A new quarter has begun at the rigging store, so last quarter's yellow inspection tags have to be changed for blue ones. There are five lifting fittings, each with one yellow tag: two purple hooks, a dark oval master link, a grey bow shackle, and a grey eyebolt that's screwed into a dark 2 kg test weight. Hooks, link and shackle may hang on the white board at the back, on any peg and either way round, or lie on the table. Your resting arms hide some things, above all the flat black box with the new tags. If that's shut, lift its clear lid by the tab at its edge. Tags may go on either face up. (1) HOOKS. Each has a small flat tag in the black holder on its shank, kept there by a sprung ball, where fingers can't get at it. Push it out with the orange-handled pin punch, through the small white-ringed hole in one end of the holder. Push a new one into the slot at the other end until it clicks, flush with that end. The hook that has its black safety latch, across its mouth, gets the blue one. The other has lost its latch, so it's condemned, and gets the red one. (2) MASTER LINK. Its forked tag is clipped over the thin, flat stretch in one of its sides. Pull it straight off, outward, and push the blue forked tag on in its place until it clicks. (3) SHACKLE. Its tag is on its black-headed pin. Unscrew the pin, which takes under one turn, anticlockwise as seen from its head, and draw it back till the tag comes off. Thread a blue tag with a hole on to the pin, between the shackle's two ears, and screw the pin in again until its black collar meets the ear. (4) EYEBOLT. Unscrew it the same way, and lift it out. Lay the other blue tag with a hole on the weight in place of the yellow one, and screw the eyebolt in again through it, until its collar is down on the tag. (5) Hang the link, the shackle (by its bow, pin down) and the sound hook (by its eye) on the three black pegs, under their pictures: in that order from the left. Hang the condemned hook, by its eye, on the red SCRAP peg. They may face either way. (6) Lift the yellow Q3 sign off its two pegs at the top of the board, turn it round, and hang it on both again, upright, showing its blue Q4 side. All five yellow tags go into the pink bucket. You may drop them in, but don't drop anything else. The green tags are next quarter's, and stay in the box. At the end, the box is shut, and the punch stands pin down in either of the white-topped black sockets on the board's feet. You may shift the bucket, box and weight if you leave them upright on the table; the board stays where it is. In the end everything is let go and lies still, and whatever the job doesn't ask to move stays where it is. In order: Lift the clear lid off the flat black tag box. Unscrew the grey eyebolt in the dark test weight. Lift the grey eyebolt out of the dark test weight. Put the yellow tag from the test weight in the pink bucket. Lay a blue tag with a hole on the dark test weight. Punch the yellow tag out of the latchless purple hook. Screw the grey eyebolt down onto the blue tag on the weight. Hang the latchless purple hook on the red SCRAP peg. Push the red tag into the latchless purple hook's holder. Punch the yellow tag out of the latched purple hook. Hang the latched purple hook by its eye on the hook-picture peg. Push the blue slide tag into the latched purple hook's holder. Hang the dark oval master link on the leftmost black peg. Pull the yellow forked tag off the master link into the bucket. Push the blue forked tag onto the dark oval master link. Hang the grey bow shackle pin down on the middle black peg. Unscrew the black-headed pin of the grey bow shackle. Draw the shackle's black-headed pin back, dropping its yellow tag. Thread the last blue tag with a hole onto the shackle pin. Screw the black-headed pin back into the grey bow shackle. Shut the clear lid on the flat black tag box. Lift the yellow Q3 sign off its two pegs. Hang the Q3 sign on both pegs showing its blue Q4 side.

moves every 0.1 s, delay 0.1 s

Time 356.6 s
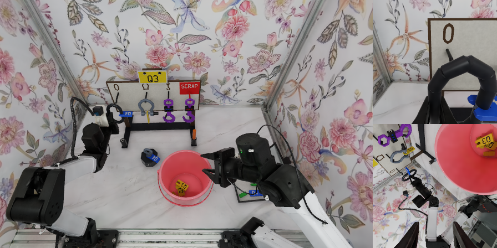C550 R515638326431556546510570429044 L416661400497502600600499503014

L500496515
L499497519500501501490
L499501521
L498503520
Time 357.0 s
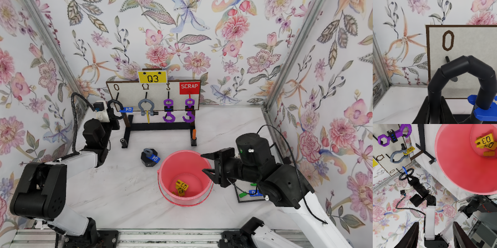C550 R515638326431556546510570429044 L417659405497501600600498503014

L497505518
L497505516
L498510511
L498513506
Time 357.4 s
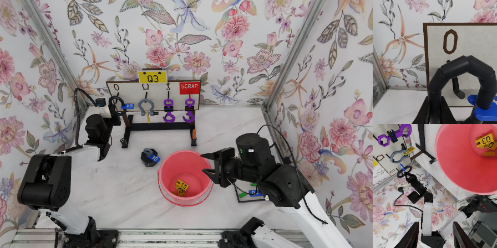C550 R515638326431556546510570429044 L417661411497502600600499503014

L498515502
L498513500
L498511498
L498511497
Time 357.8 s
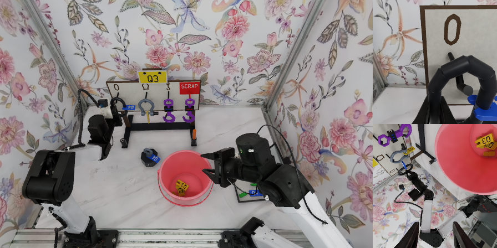C550 R515638326431556546510570429044 L417664412497503600600499503014

L497510496
L497508496
L498508496
L497508496
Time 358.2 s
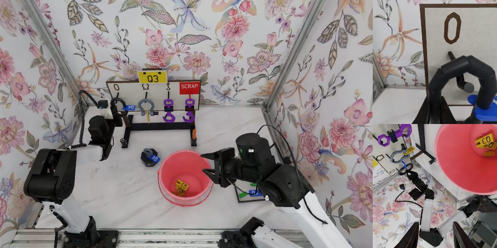C550 R515638326431556546510570429044 L417664413498501600600498502014

L497509496499500501518
L497509496499500501518
L498508497499500501515
L499510498
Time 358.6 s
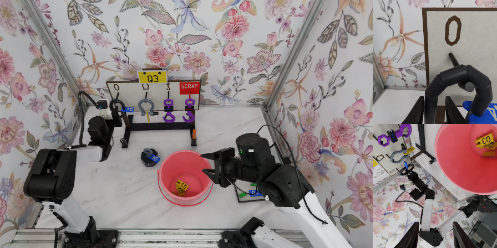C550 R515638326431556546510570429044 L416664412497499600600498503030

L500511499496500501500
L500509499497500501500
L501508490
L502508482
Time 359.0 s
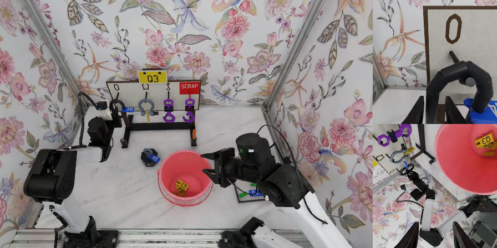C550 R515638326431557546510570429044 L416666411498501600600499502030

L503503477
L503488483
L504478486505501500500
L503479487505500500500
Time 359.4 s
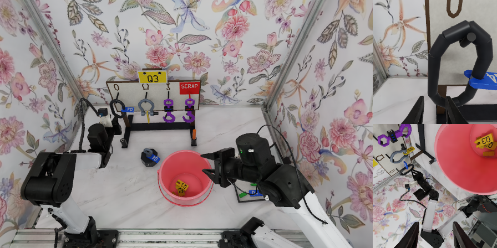C550 R515639326431557546510570429044 L416671406498505600600499502030

L503484486504500500500
L504485487504500500500
L503484488504500500500
L503484488504500500500
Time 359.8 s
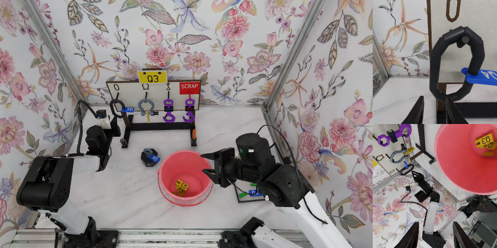C550 R515639326431557546510570429044 L415671402498506600600499502030

L503484488504500500500
L504484491504500500500
L504485494504500500500
L504485496504500500500
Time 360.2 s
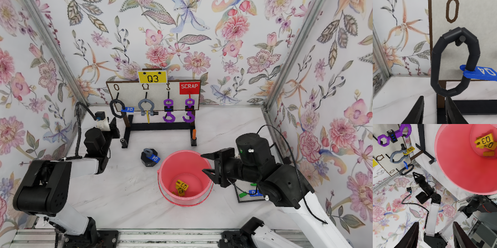C550 R515639326431557546510570429044 L415670400498505600600499502030

L504486497504500500500
L504486497504500500500
L504485497504500500500
L503487497503500500500
L501491498
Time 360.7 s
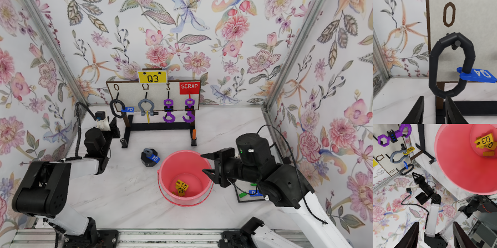C550 R515639326431557546510570429044 L417667399498503600600499502030

L500497500
hold
L500502501
L500502501
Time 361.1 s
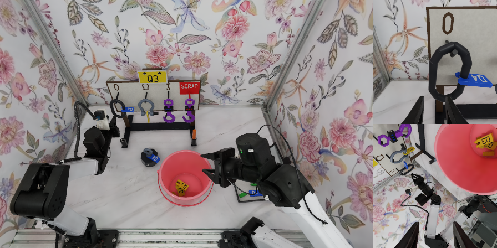C550 R515639326431557546510570429044 L416666399498502600600499502030

L500502501
L500502501
L500502501
L500502501
L500502501
L500502501
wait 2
L509499501498500500540
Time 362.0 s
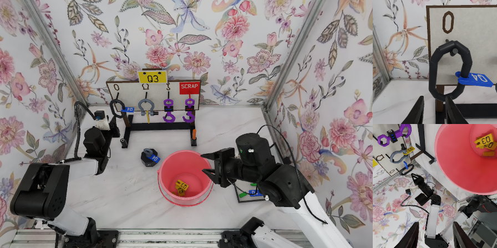C550 R515639326431557546510570429044 L416667399498502600600499502030

L519496502496500500540
L532492502493500500540
L537487502492499500525
L534485501492497500516
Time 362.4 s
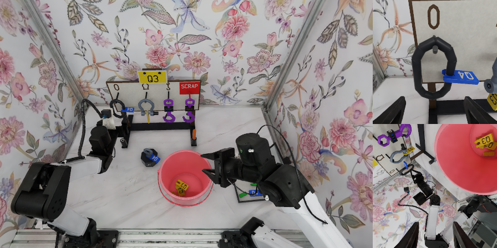C550 R515639326431557546510570429044 L427666400501508600600501499091

L532487500490496500500
L532492500488495500500
L531494499488495500500
L529495499488495500500
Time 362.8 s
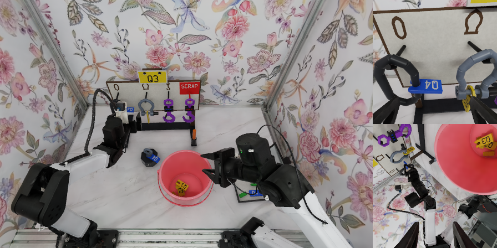C550 R515639326431557546510570429044 L441660400501516599600503498093

L524500499488494500500
L519505500488494500500
L515510500489495500500
L511512500490495500500
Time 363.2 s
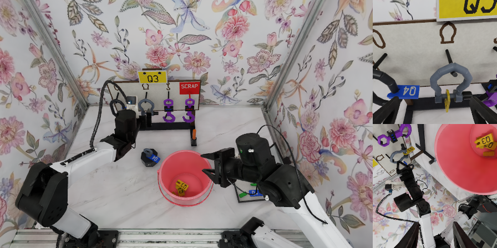C550 R515639326431557546510570429044 L450657400500524597600503500093

L505510500493496500500
L505506501495496499500
L505504501496497499500
L507501501497497499500
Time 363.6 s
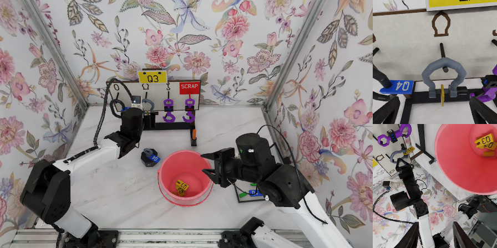C550 R515639326431557546510570429044 L453659400497529596600505501093

L508500501497498499500
L507501501497497499500
L507501502497497498500
L505502502497497498500
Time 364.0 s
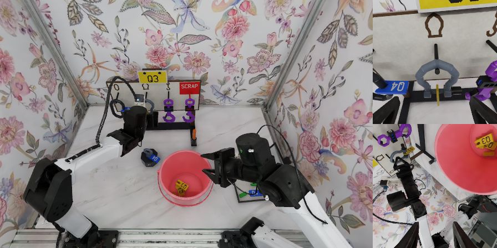C550 R515639326431557546510570429044 L456658400497531595600505501093

L502503501498498499500
L499503501
L499503501
L499502501
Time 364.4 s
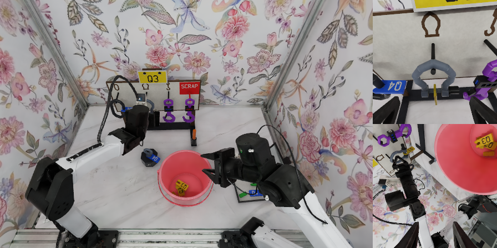C550 R515639326431557546510570429044 L456658400497533594600505502093

L499502501
L499502501
hold
hold
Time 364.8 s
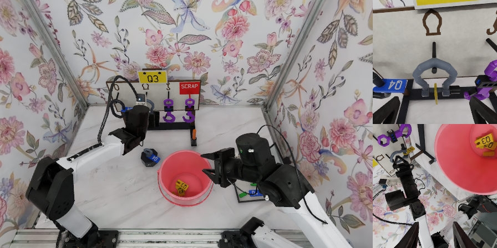C550 R515639326431557546510570429044 L456659400496533594600505503093

hold
L501498501
hold
hold
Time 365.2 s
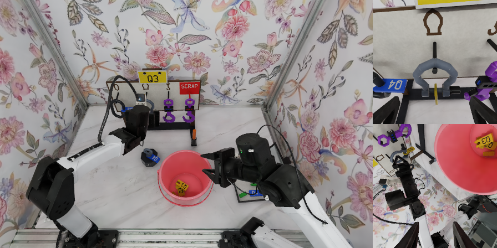C550 R515639326431557546510570429044 L456658401495533594600504503093

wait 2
L499501506500500499500
L498501512501499499500
L498502518
L498501520502500499500
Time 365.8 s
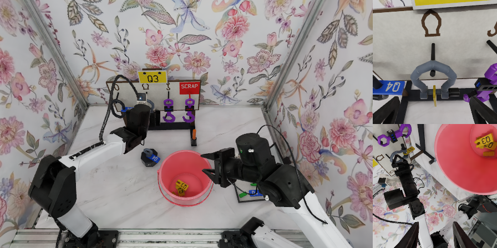C550 R515639326431557546510570429044 L457659403495534594600504503093

L496499520503500498500
L496496518504501498500
L498494516504501498500
L499494514503502498500
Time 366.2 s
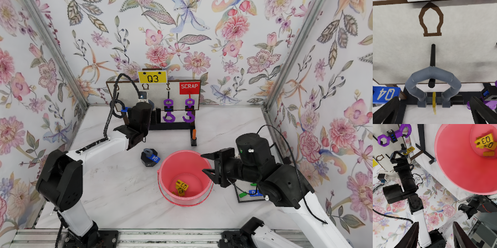C550 R515639326431557546510570429044 L457661407494533594600503505093

L499495514503502499500
L497496513503502499500
L497497511
L497497510
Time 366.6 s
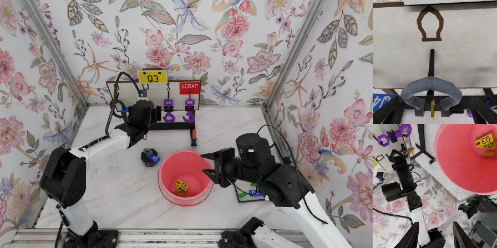C550 R515639326431557546510570429044 L457661410495532594600502505093

L498496508
L498494507
L498495506
L498495505
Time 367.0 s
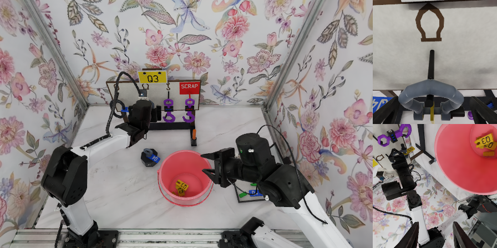C550 R515639326431557546510570429044 L457661411495532595600502504093

L497495505
L497496505
L498496504
L499497502
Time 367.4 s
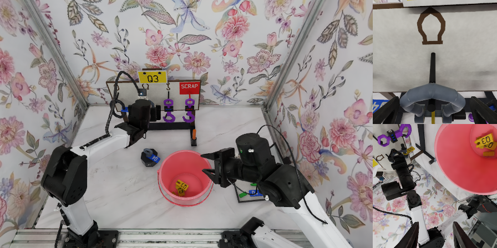C550 R515639326431557546510570429044 L456661412496531595600502504093

L501498501
hold
hold
hold
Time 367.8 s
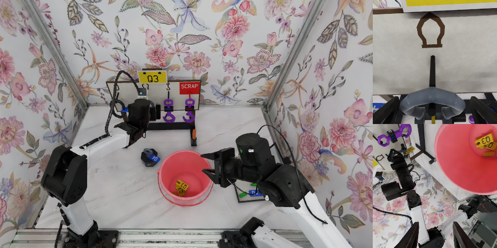C550 R515639326431557546510570429044 L456660412497530595600502503093

hold
L499501500499499500460
L499501500499499500460
L500501499499500500460
L501502499499500500460
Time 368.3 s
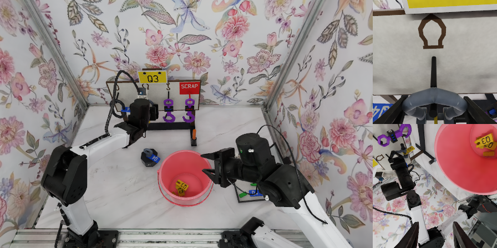C550 R515639326431557546510570429044 L456660413496530595600502503075

L501501499499500500460
L501502499499500500460
L501495499
L501488499
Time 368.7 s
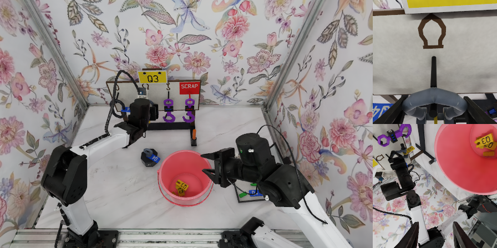C550 R515639326431557546510570429044 L456660413496531595600503503075

L501481499
L501475500
L500477500
L500483499503500499490
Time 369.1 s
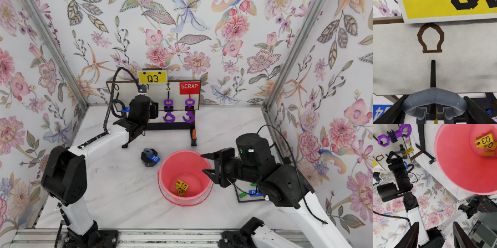C550 R515639326431557546510570429044 L456656413496533594600504503075

L501488493
L502488487
L502487483503500498490
L500486479503499498490
